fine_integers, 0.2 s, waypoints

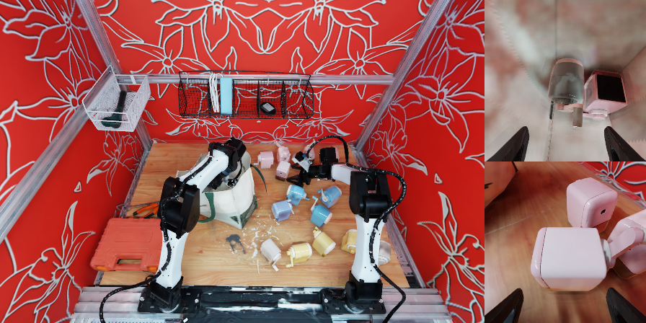R 512 -167 50, 33 79 -51, 92 -40 -3, 82. L 430 197 125, 30 46 -83, -90 42 -10, 74. Camera -135 67 880, 65 0 -76, 0 -100 0
51234,-16716,5047,-19595,-12623,-10901,8219,42992,19663,12510,-14244,21577,3088,7382

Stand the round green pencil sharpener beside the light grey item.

50718,-17305,7019,-19590,-12703,-10944,8318,43009,19656,12513,-14245,21572,3077,7291
